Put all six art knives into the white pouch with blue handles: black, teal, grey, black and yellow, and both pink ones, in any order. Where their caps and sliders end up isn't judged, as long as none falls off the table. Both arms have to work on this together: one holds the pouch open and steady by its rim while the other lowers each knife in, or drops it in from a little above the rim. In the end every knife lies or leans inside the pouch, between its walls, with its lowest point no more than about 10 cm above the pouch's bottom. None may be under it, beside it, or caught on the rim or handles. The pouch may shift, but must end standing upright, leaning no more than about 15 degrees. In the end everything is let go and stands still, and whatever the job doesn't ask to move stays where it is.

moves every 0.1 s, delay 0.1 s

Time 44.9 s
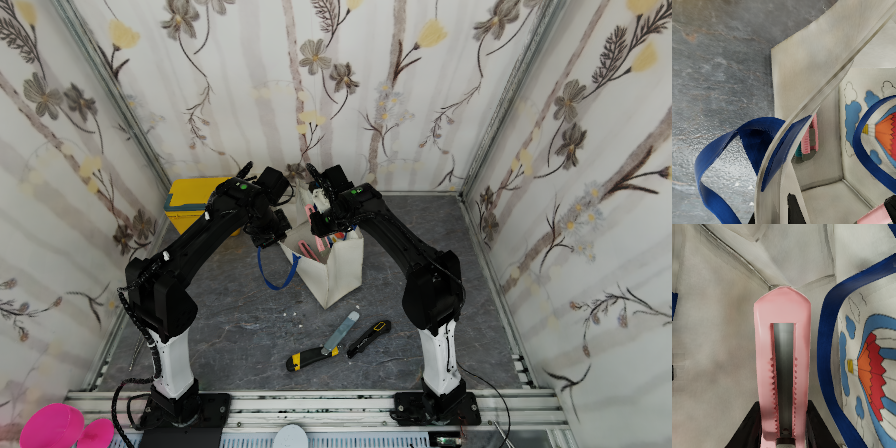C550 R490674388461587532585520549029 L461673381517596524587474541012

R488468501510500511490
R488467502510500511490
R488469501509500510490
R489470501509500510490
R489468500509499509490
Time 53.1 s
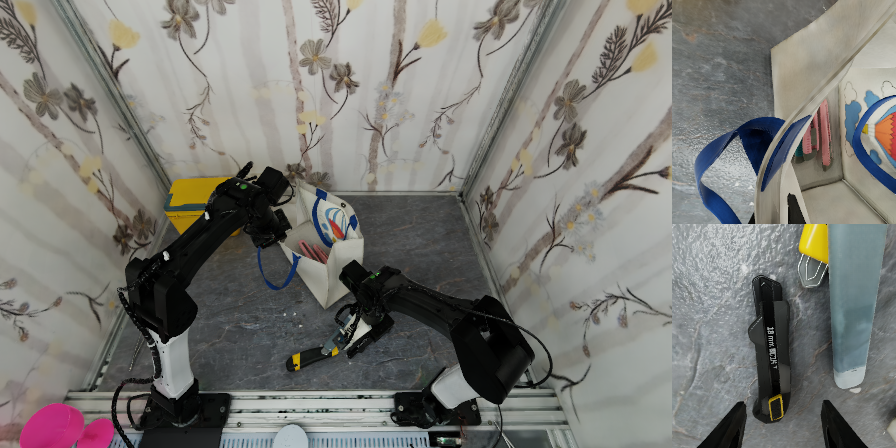C550 R523708334499600506440495580053 L461673381517596524587474541012

hold
hold
hold
hold
R500511498500500500500
R500522496500499500500
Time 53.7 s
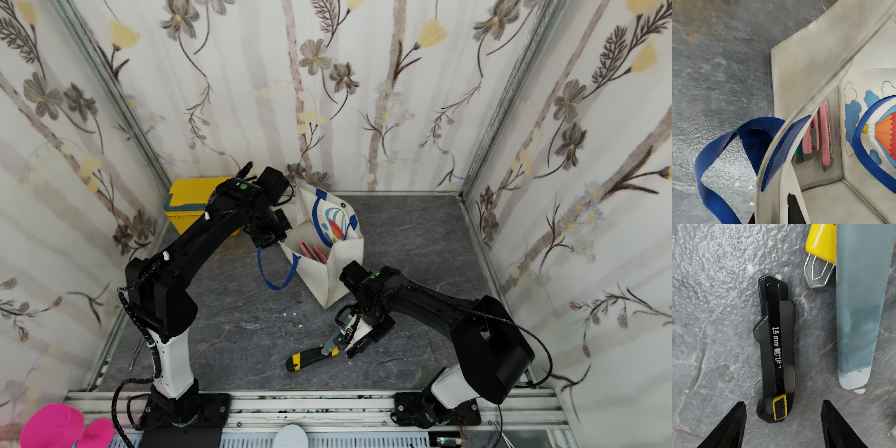C550 R524708333500600505440496580053 L461673381517596524587474541012

R500529497
R495529501503499502500
R491522507505499504500
R490517509505499504500
R500500500500500500500
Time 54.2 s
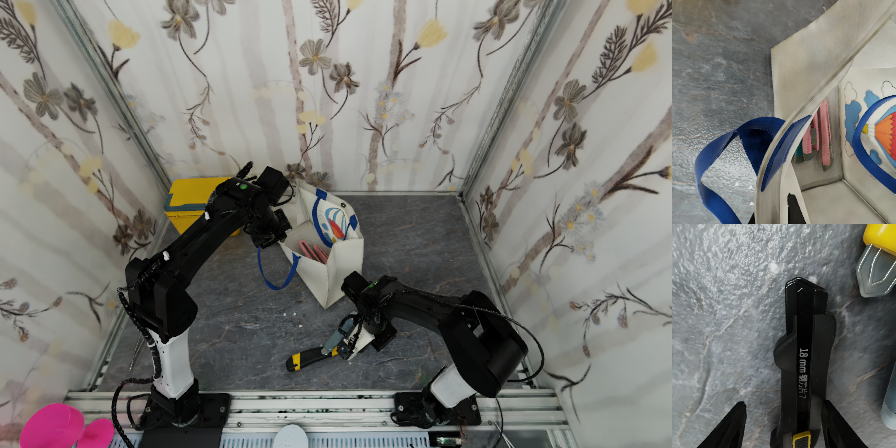C550 R526716329503600501440501580053 L461673381517596524587474541012

R500500500
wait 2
R497498503501500501500
R494496505502499502500
R492496507504499503500
R489496509505499504500
R488499510505499505500
R487502511506499505500
R487505511506499505500
R488508510505499505500
R490508509504499504500
R492508506503500503500
R493506505503500503500
R495506503502500502500
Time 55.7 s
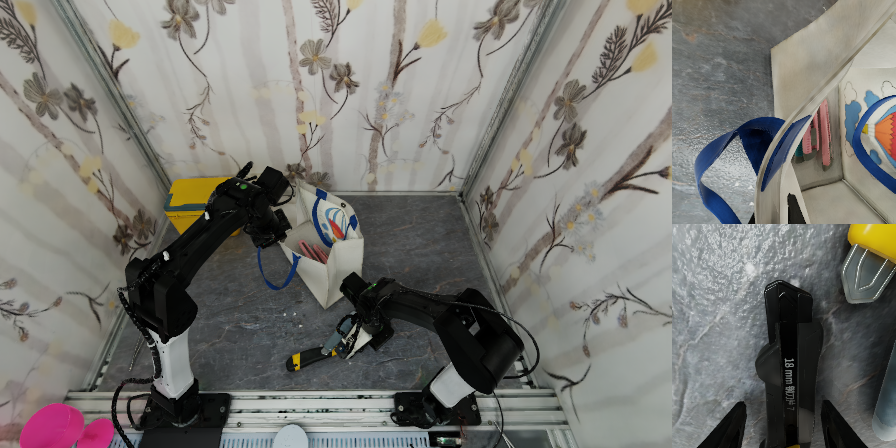C550 R525719331501600504439497579053 L461673381517596524587474541012

R496506502
R496504502502500502460
R495502503502500502460
R497502501501500501466
R497502501501500501469
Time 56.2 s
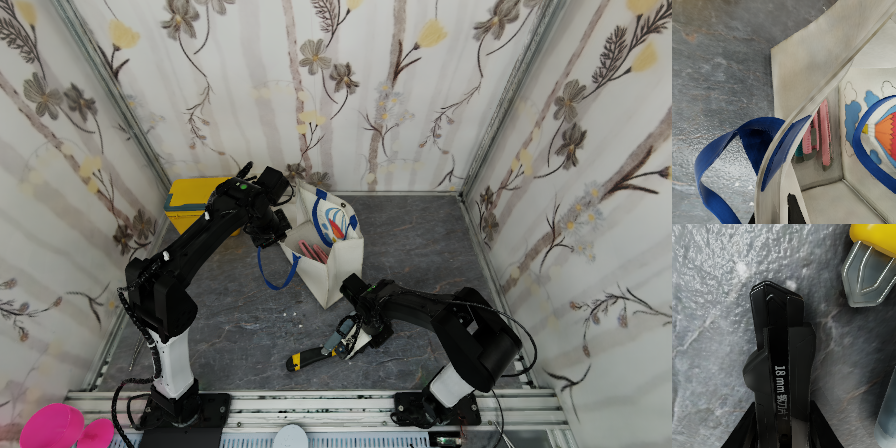C550 R524720332500600504439497579032 L461673381517596524587474541012

R497502501501500501469
R497502501501500501469
R497502501
R497502501
R497502501
R497502501
R497502501
R497502501
R497502501
R497502501
R497502501
R497502501
R497502501
R497502501
R497502501
R497488501
R497474501501501502490
R497451503503508505490
R496430507506515508490
R496423510507522511490
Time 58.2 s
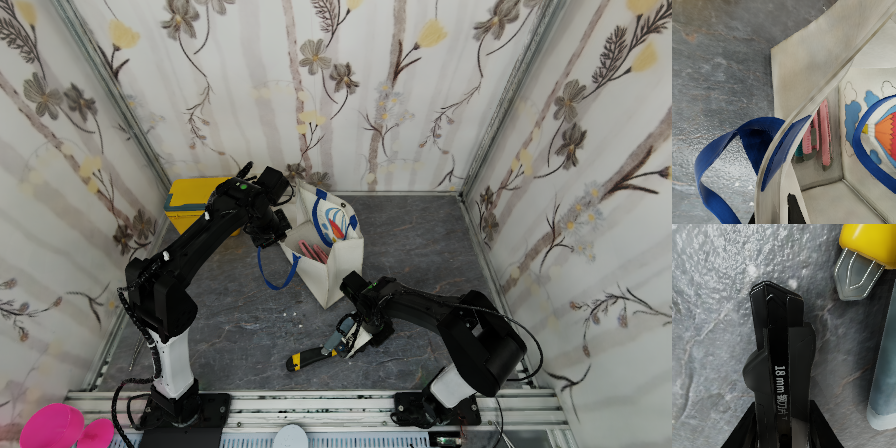C550 R524714332499600506441495580032 L461672381517596524587474541012

R498427507504526511490
R501436505501528510490
R500440506500528510490
R497441509501528512490
R495441512501529513490
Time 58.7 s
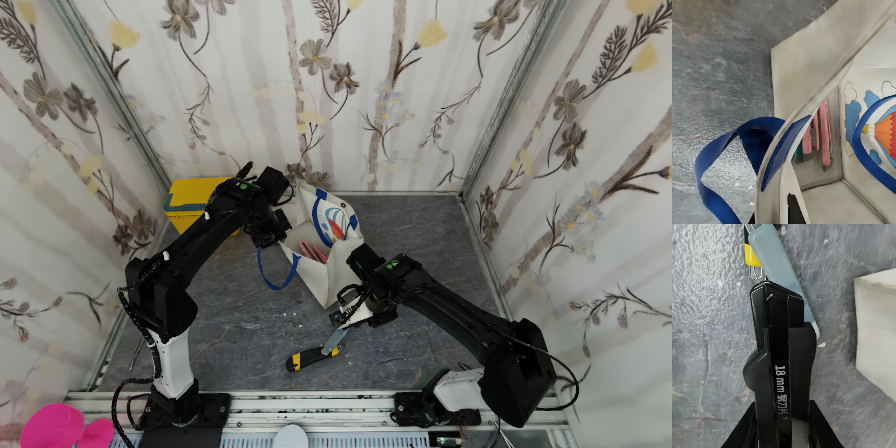C550 R523689337490598515466482592032 L461672381517596524587474541012

R493442514502529514490
R491443516502529515490
R489447518501529515490
R488450521500529515490
R486453525499528516490
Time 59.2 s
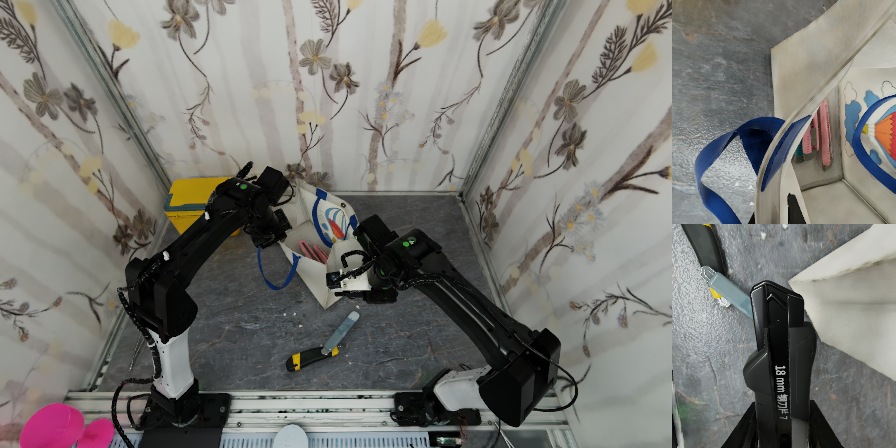C550 R521669343482596523500477597032 L461672381517596524587474541012

R485453527499528517490
R483454530499528517490
R480454532499527518490
R478456535499527519490
R477458537499527519490
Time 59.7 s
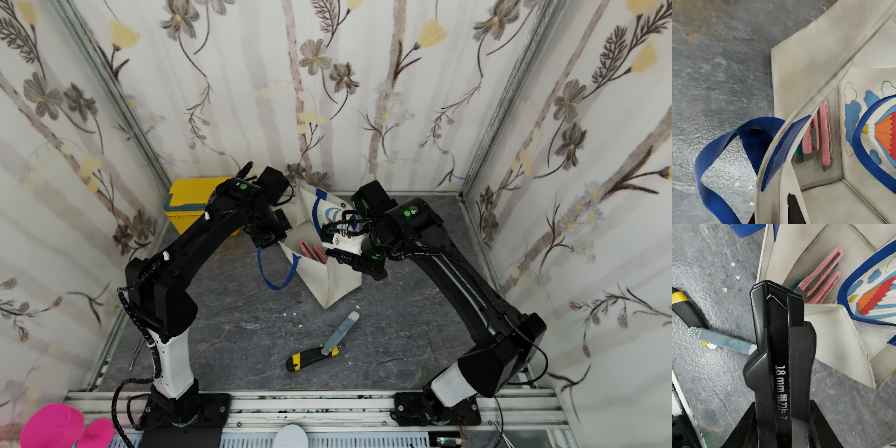C550 R515655354475592529534481592032 L461672381517596524587474541012

R476463538498525519490
R476467538498523518490
R480473532498520516490
R480478532499519516490
R478480534499518516490
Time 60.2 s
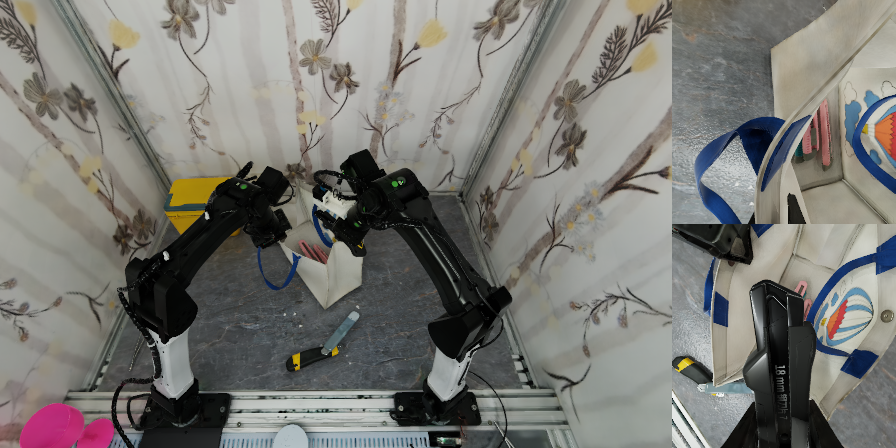C550 R506647367469589533558490581032 L461672381517596524587474541012

R476480537499517517490
R473487540499517517490
R474496537499516516490
R473500537499515516490
R477493532502512515490
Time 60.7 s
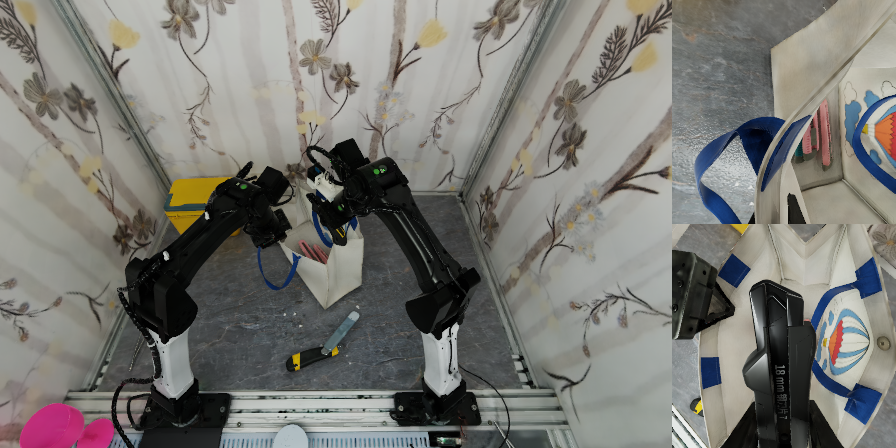C550 R497649379465588533574504567032 L461672381517596524587474541012

R477497529504511515490
R477506527505510516490
R475518528504510515490
R477520530503509513490
R478527527502507510490
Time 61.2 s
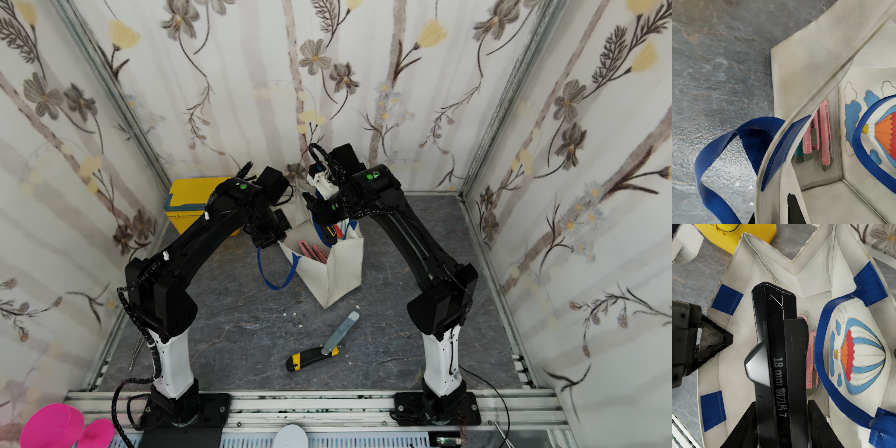C550 R493653383459584536580515557033 L461672381517596524587474542012

R482529521502506508490
R486526515501505507490
R486505513505504508490
R485488515509504510490
R486485514509503510490
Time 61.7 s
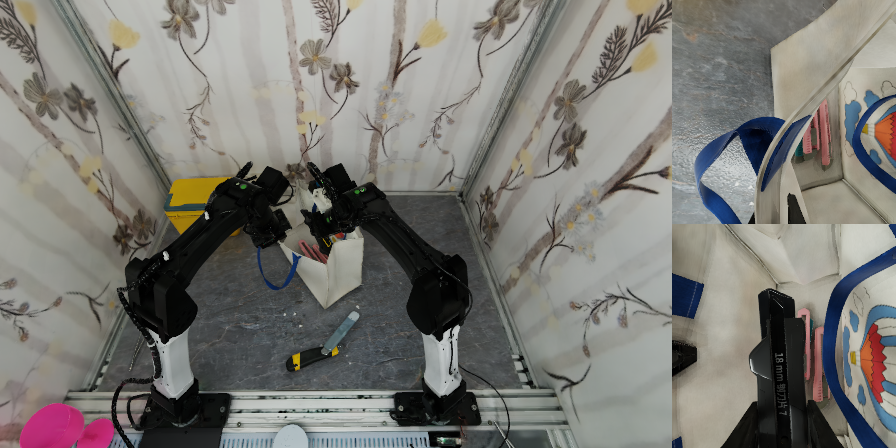C550 R490670385459586532583521551032 L461672381517596524587474542012

R488485511508503509490
R490482510509503509490
R490480510509502509490
R490479509509502509490
R491473509509502509490
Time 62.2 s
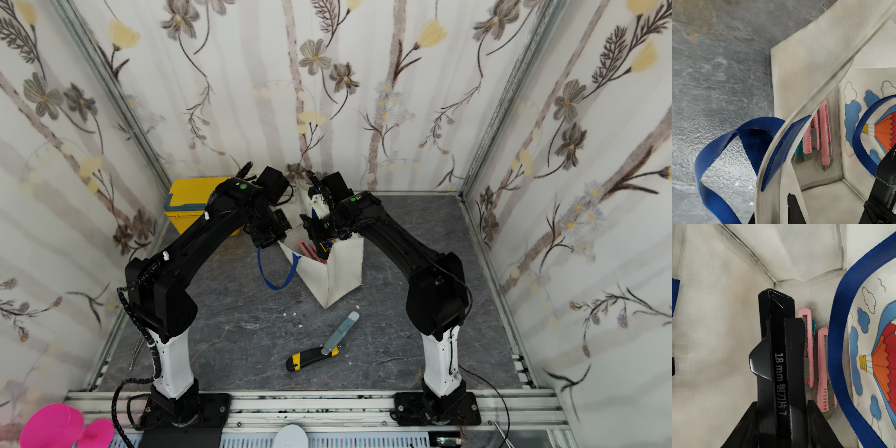C550 R489677386459586531584522549032 L461672381517596524587474542012

R491470509510501509490
R491468508510501509490
R492467508510501508490
R492466507509501508490
R492465507509501508490
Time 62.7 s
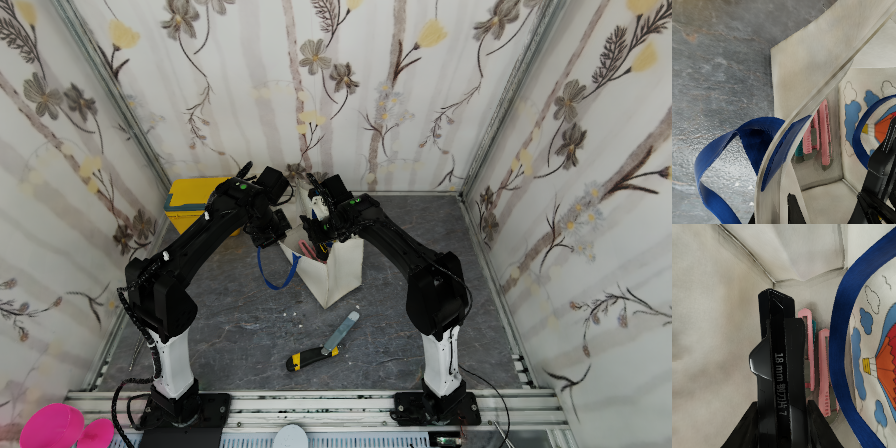C550 R488678386459585532585523548032 L461672381517596524587474542012

R493468507509500508490
R495473506507500506490
R496484505505500504490
R498495503
R499501502
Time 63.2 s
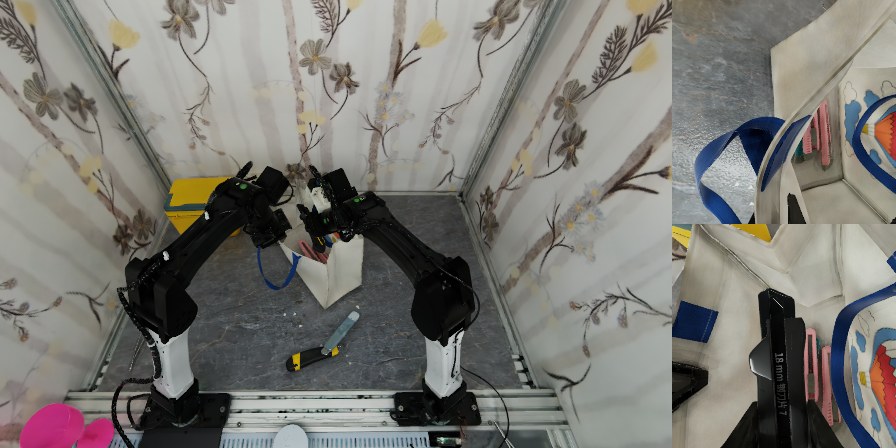C550 R486669388453579539583525550032 L461672381517595524587474542012

R500503500
R500503500
R500503500
R500503500
R500503500
R500503500
R500503500
R500503500
R500503500
R500503500499500499524
R500503500499500499524
R500503500499500499521
R501505499
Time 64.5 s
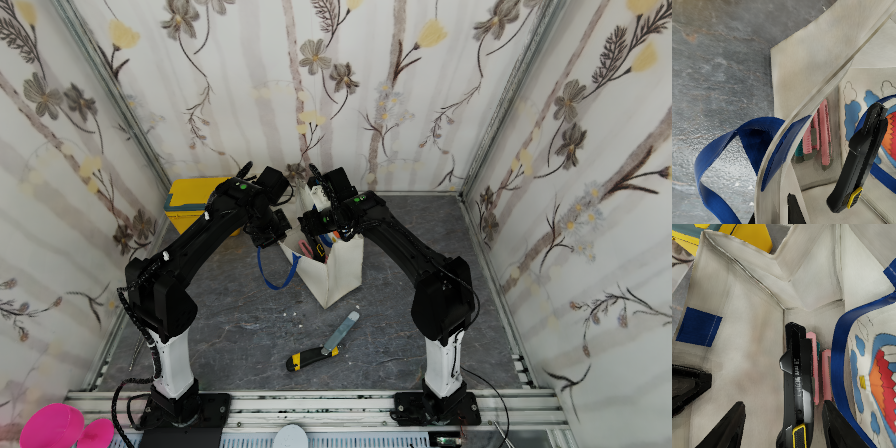C550 R486668388452578540583525550054 L461672381517595524587474542012

R501507499
R501507499
R504495499500499498500
R507484500
R514465491505496495500
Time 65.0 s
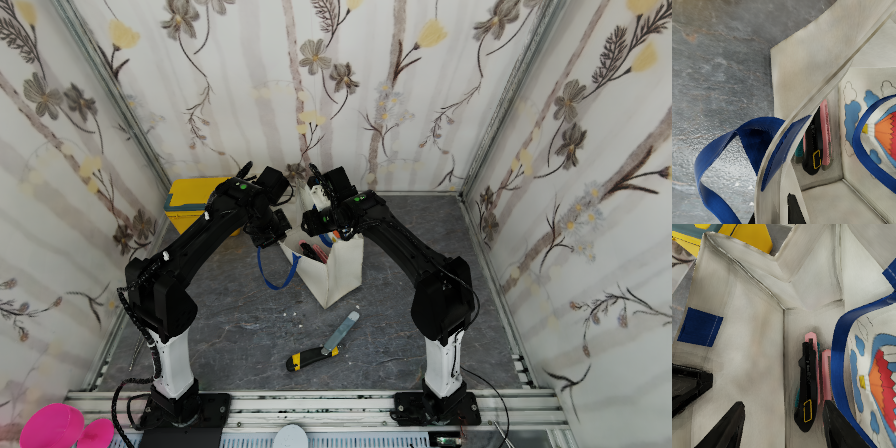C550 R486667388452578540583525550055 L461672381517596524587474541012

R521453482508493492500
R526462468508490489500
R529466459509488488500
R527472457509488488500
R524485454509485486500
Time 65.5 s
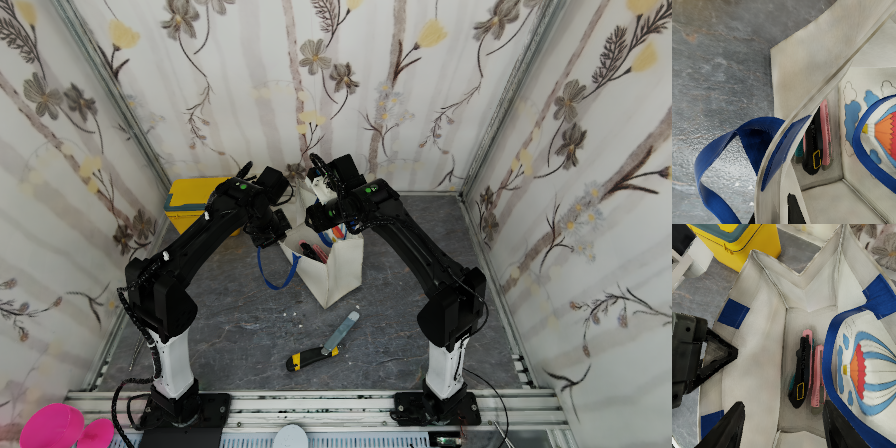C550 R490653382453578542579516559055 L461672381517596524587474541012

R522500453508483484500
R519507465506487485500
R518509467507486485500
R518509467508484485500
R519513462508481483500
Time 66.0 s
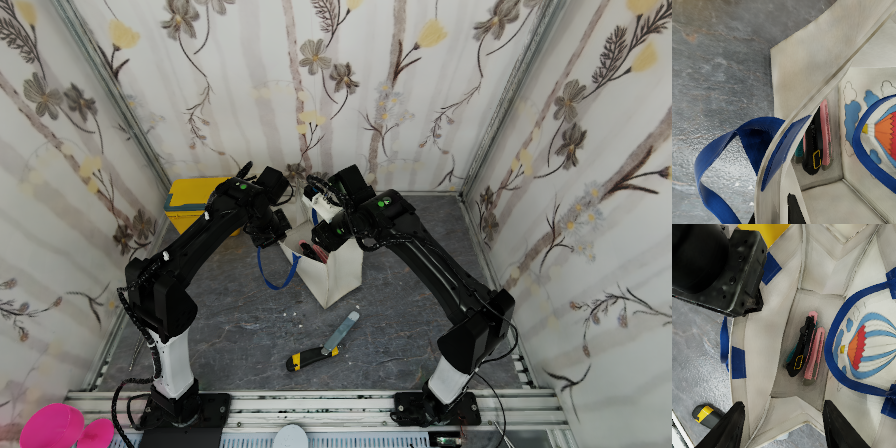C550 R495652367457581539567500574055 L461672381517596524587474541012

R518512462509479483500
R517514465509479483500
R517517467508479482500
R517519470507479482500
R517520472507478482500
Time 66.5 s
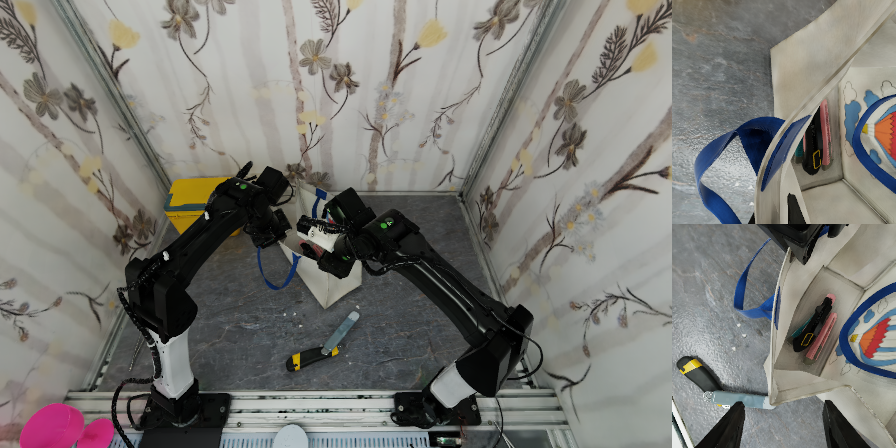C550 R498657354462586535544483588055 L461672381517596524587474541012

R517522473507478482500
R517522474506478483500
R516523476506477483500
R516523478506477483500
R516524479505477483500
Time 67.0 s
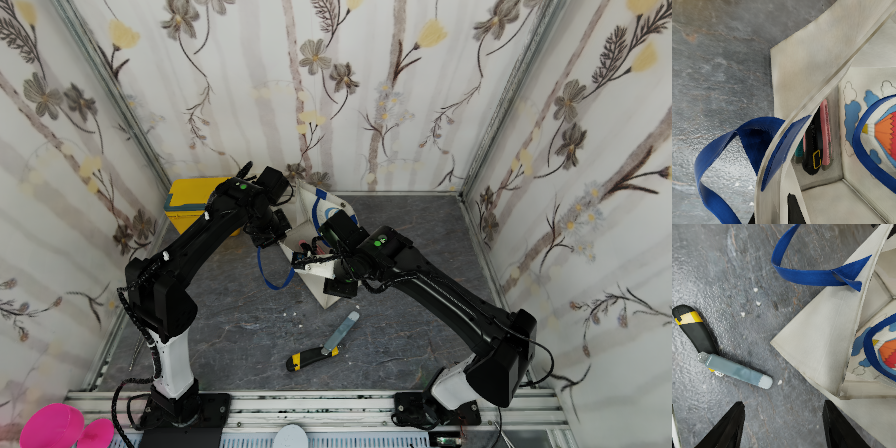C550 R499664346469590531518474595055 L461672381517595524587474541012

R516525479505477483500
R516526481504477483500
R516526482504477483500
R515527485504477483500
R515529486503476483500
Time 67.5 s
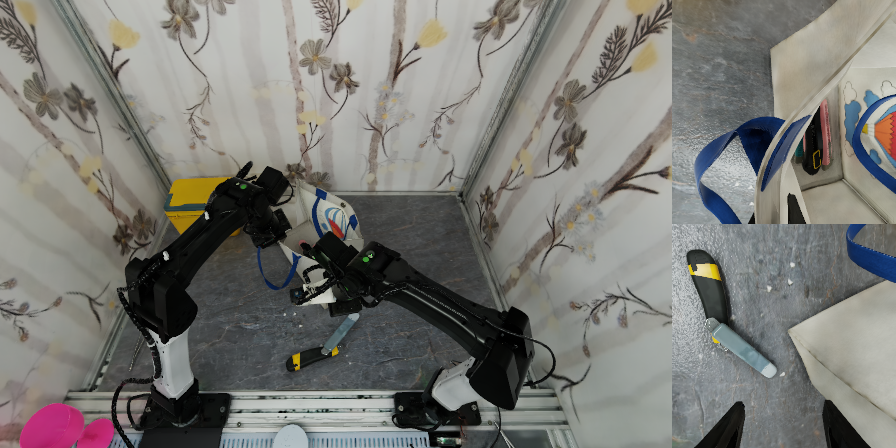C550 R500674339478594526482470594055 L461672381517595524587474541012

R514532488502476482500
R512534490502476482500
R511538492501476482500
R511541493500477482500
R511542496500477482500
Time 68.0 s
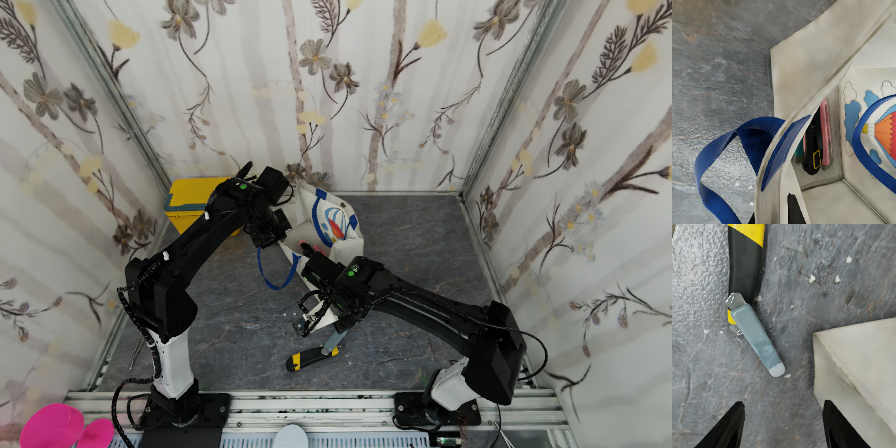C550 R501686334489597522451476584055 L461672381517595524587474541012

R511540498500479483500
R511532499500483486500
R510526500500486488500
R510522500499489490500
R511522500499491490500
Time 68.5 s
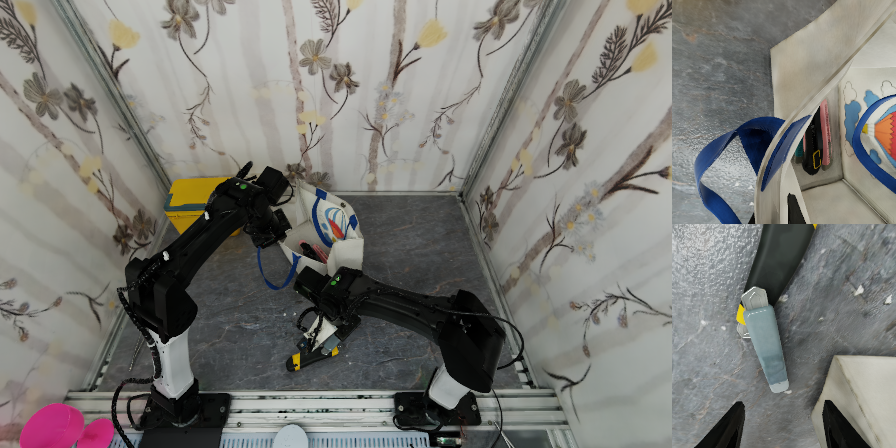C550 R501697333498598520433484572055 L461672381517595524587474541012

R512521499499492490500
R513518498499493490500
R512516498499494491500
R513515498498494492500
R513515497498495492500
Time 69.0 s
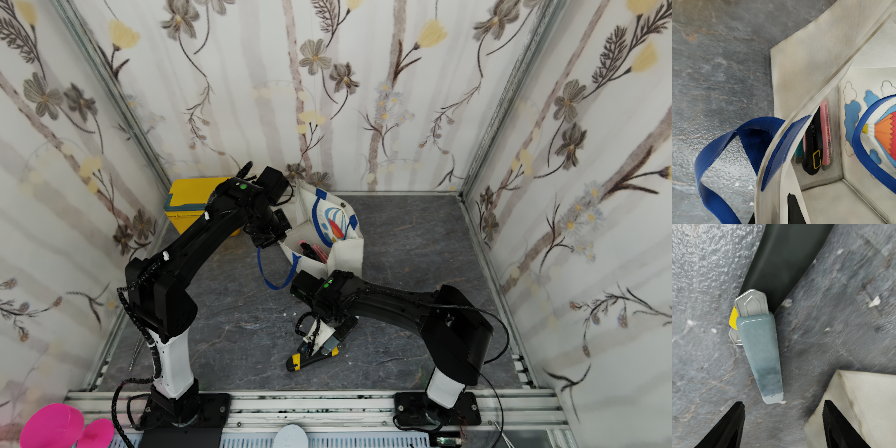C550 R499703334502598520426488566055 L461672381517595524587474541012

R514515497498495491500
R514513497498496492500
R514510496499497493500
R514507496499498494500
R515506496499498494500
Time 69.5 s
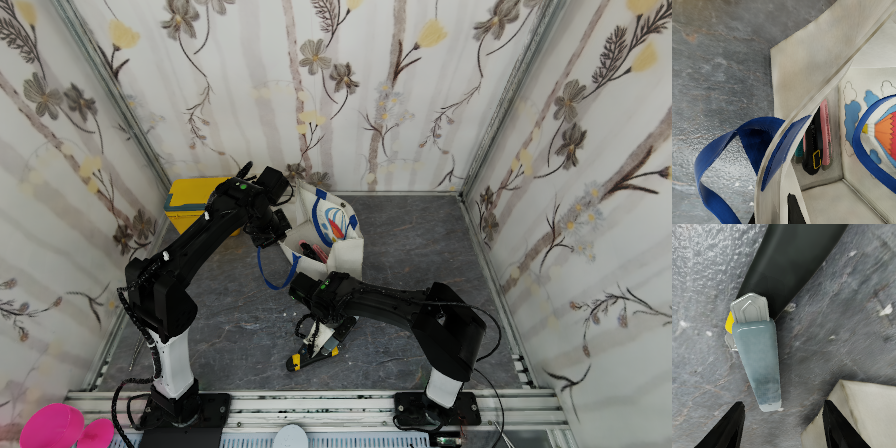C550 R499706335503598519424490564055 L461672381517595524587474541012

R514505496499498494500
R515505496499498494500
R513504496499499495500
R510502497499499496500
R506500498499500497500
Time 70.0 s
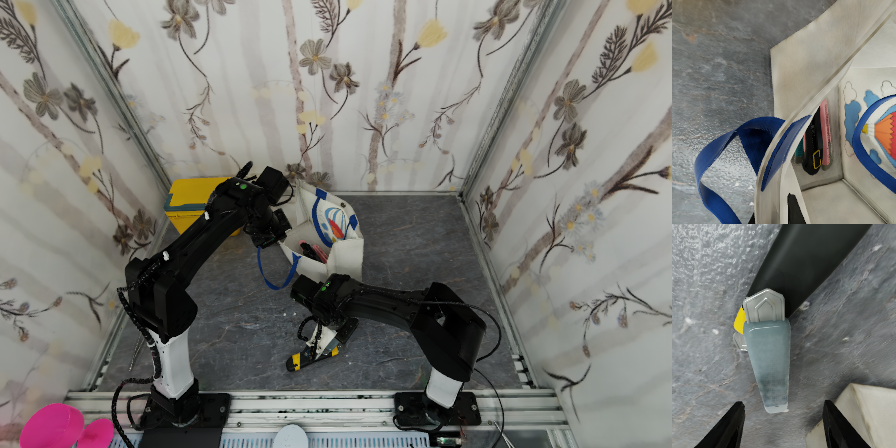C550 R501707334506598519423493563055 L461672381517595524587474541012

R504499499
R502499499
hold
hold
hold
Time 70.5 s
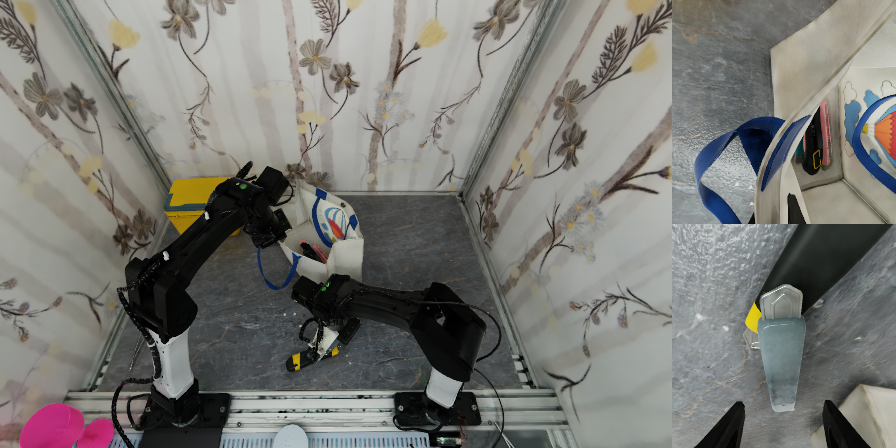C550 R503708334509598518422496563055 L461672381517595524587474541012

hold
R498499501
R499499501
R498499501
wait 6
R499506501500500503500
R498512503500499505500
R499517502500499505500
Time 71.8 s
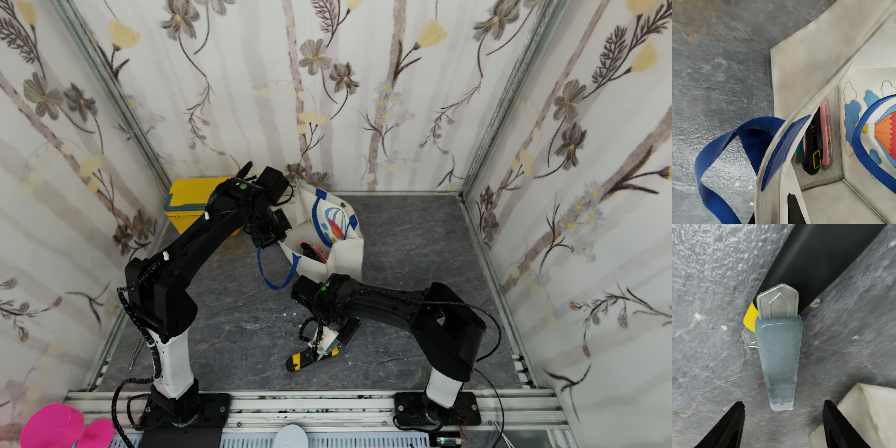C550 R503707334508598518422495562055 L461672381517595524587474541012

R500519500499499505500
R500517500499499504500
R499517500499498503500
R499516500499498502500
R500517499
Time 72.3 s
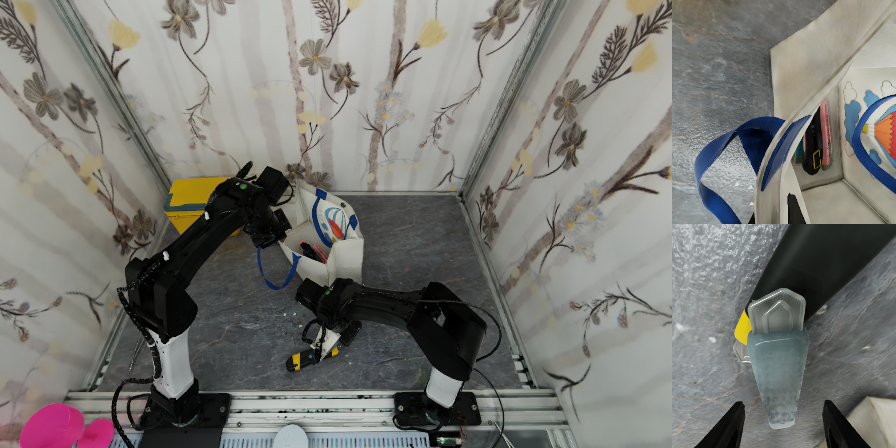C550 R503713334506598519422492563055 L461672381517595524587474541012

R501517499
R501516499
R502514498
R502513497497499501500
R502510497497499501460
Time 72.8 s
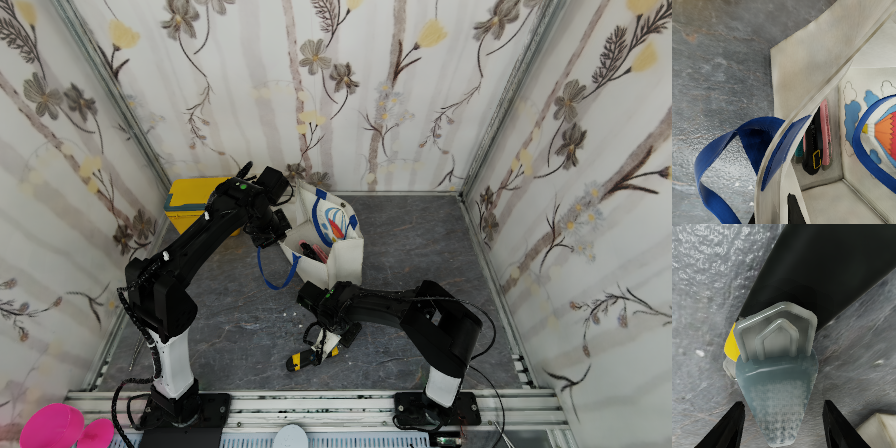C550 R504717335506598519422492562055 L461672381517595524587474541012

R501509497498499501460
R501507497498499501464
R501507497498499500473
R501507497498499500473
R501507497498499500473
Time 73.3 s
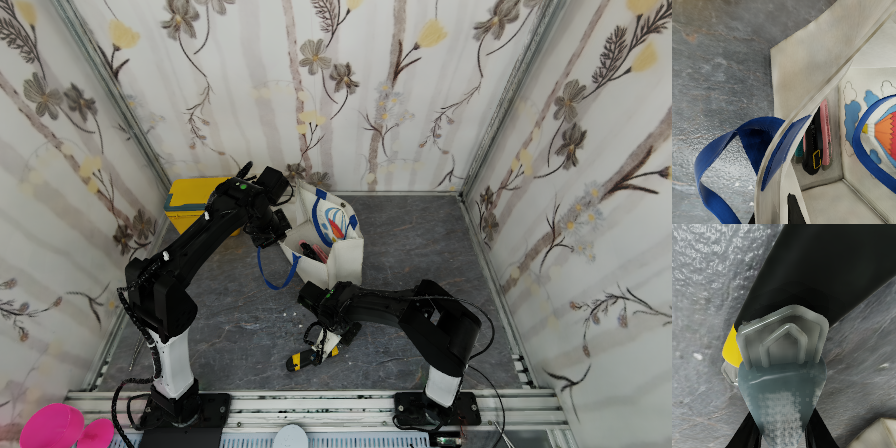C550 R504717335505598518422493563028 L461672381517595524587474541012

R501492497
R501477497499500501490
R500458498500506506490
R498440501502513511490
R496429505505519516490
R496429505505523517490
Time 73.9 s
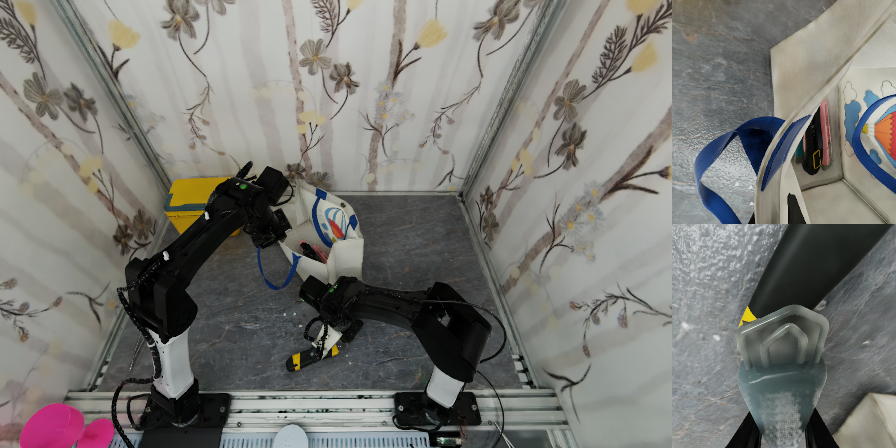C550 R504712334504599517424492565029 L461672381517595524587474541012

R499437504503524515490
R500443504501525515490
R500445506501526515490
R499444507501526516490
R497444509501526517490
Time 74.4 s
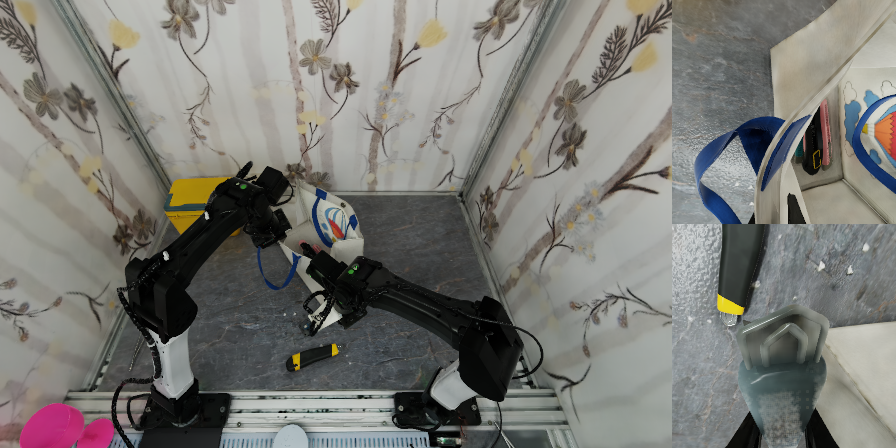C550 R503688338489597523449475583028 L461672381517595524587474541012

R497444510501526518490
R497446512500526518490
R496446512500526518490
R496446514500526519490
R495447515499526519490
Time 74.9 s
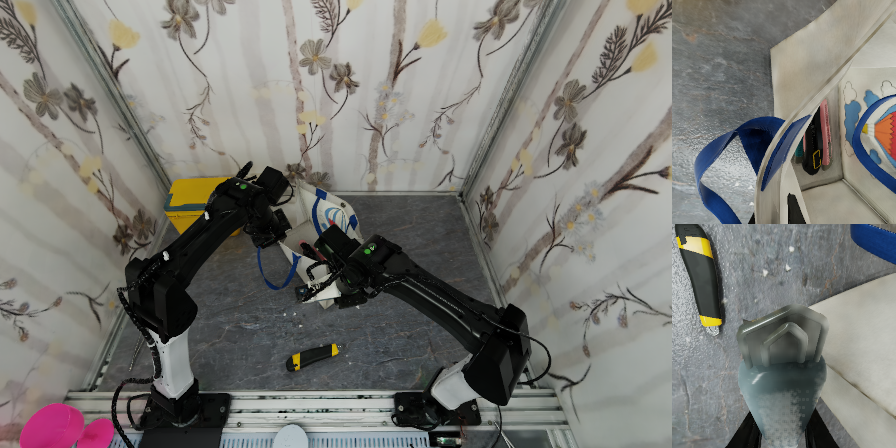C550 R503672344480594527481469593028 L461672381517595524587474541012

R495449517499526519490
R494451519498526519490
R492456521497526518490
R492458524496525518490
R491459526496525518490
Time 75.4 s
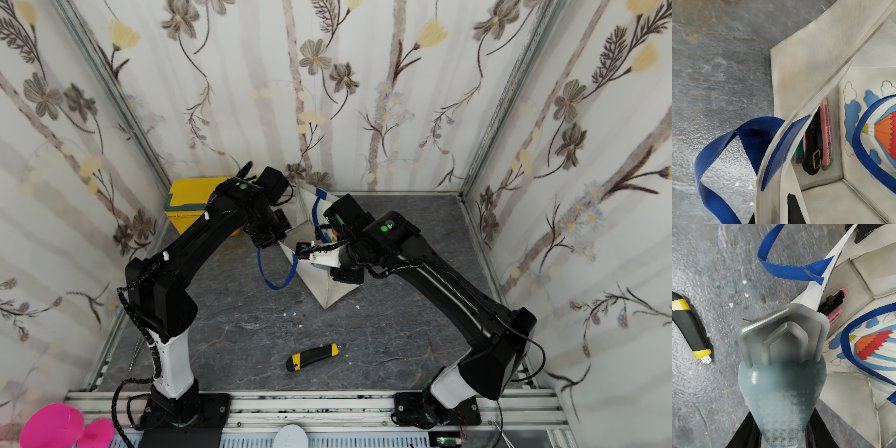C550 R502657351471590533512469594028 L461672381517595524587474541012

R491458528496525518490
R490460531495525519490
R490462534495525519490
R489467536495524518490
R488470537495523518490
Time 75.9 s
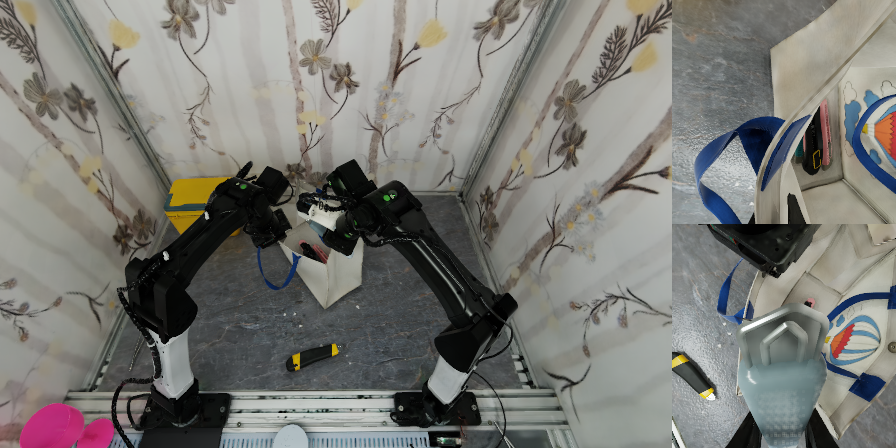C550 R499645365465586538547481586028 L461672381517595524587474541012

R490477526496518515490
R490483528496517514490
R489486531495517515490
R488486532497516514490
R487497532496516514490
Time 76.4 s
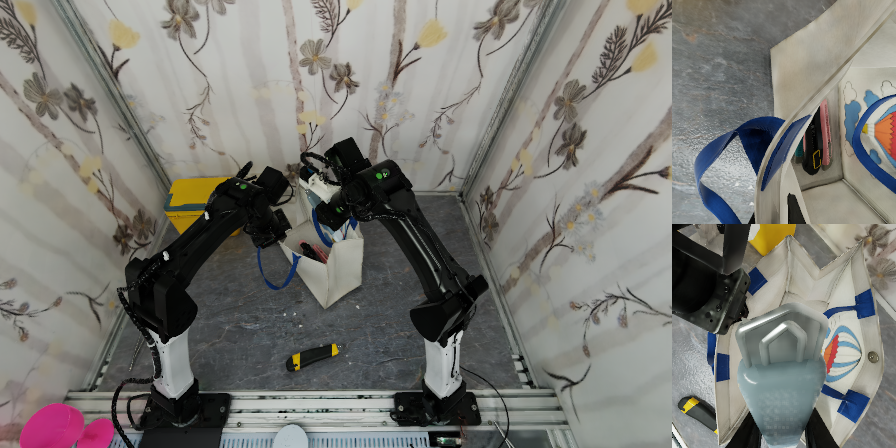C550 R495642377462583540567495574029 L461672381517595524587474541012

R486506529496515514490
R483507531497515515490
R481514530498514515490
R480520527499513515490
R481523521499511515490
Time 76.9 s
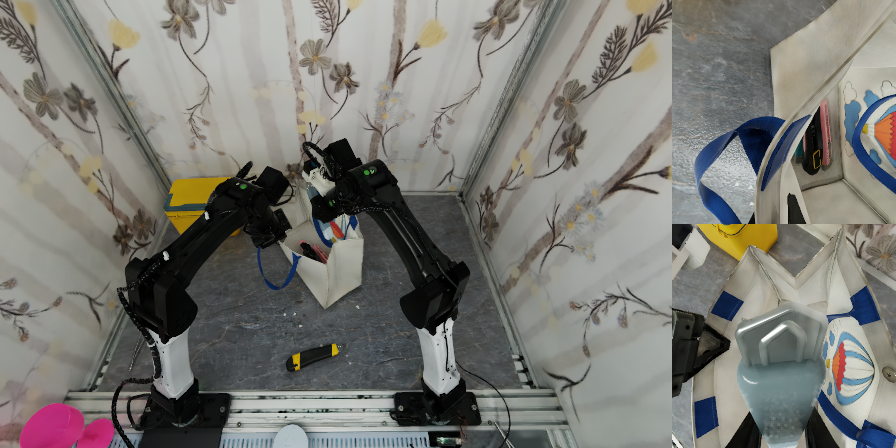C550 R492653386461584537578509562029 L461672381517595524587474541012

R484506518503509514490
R484489515507508515490
R485480513509506514490
R488482508508505512490
R489479506508504511490
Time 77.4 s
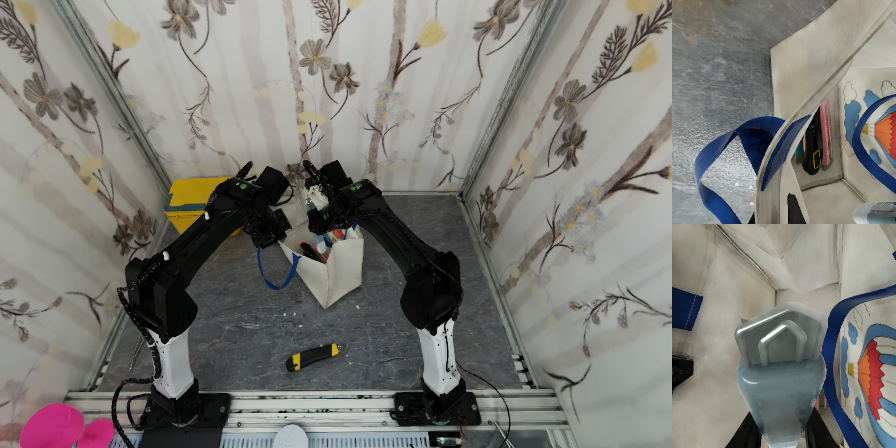C550 R488671388460586532583519553029 L461672381517595524587474541012

R490475505509504511490
R491471505509504511490
R492469505509503510490
R491469506509503510490
R491471505509502509490
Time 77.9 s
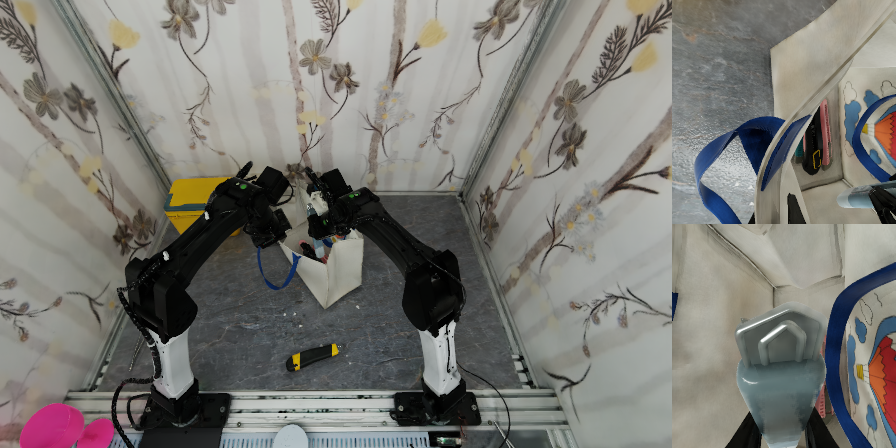C550 R488676388459585532584522550029 L461672381517595524587474541012

R492473503508502509490
R492471503508502509490
R492467504509502509490
R492464505509501508490
R492463504509501508490
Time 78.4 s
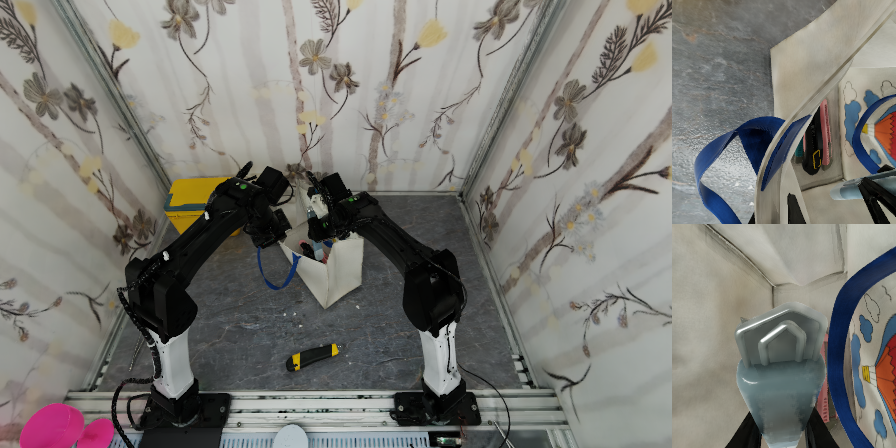C550 R487679388458585532584524548029 L461672381517595524587474541012

R493463504509501508490
R493463504509501507490
R493466503509501507490
R494476503506500505490
R495488502503500503490
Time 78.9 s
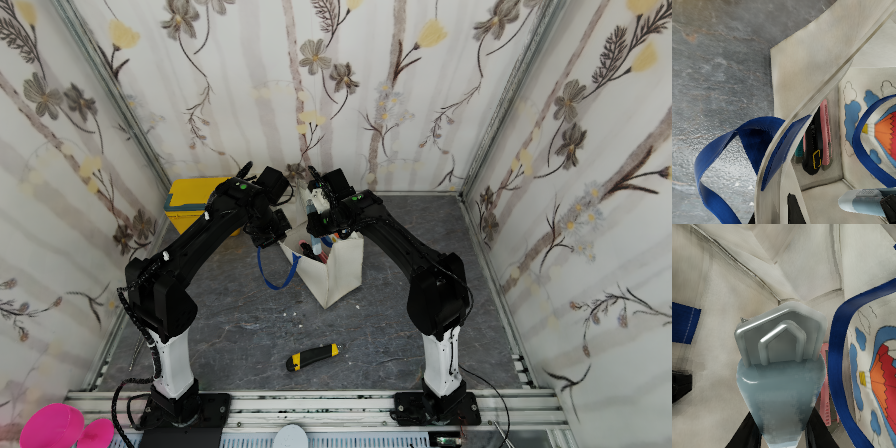C550 R486671389454581537583525549029 L461672381517595524587474541012

R497499502
R499504501
R499504501
R499504501
R499504501
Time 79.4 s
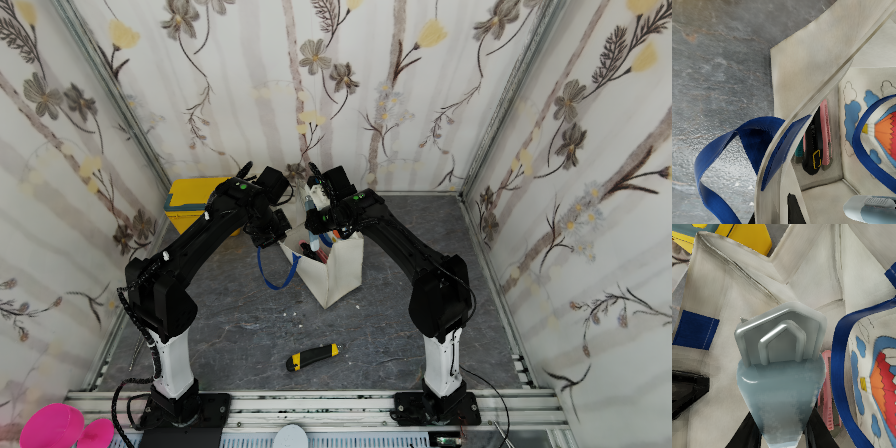C550 R485669389452579539583526549029 L461672381517595524587474541012

R500505501
R500506500
R500506500
R500506500
R500506500
R500505500
R500504500
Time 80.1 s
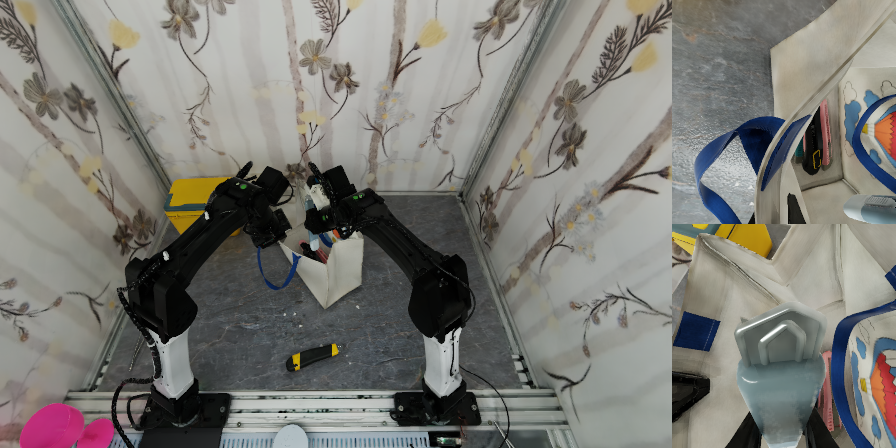C550 R485669389452579539583526549029 L461672381517595524587474541012

R500502500
hold
hold
R501500499500500499531
R501500500500500499531
R501500500500500499527
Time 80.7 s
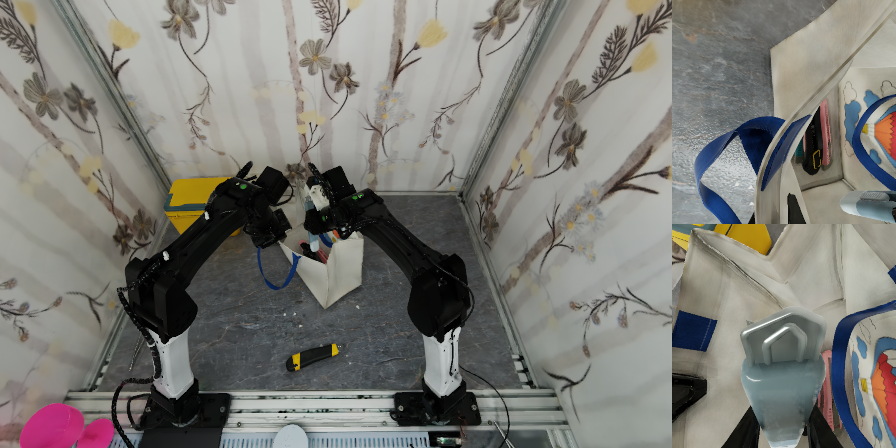C550 R485670390452579539583526549045 L461672381517595524587474541012

hold
R502504499
R502504498
R502504498
R505492499501500499500
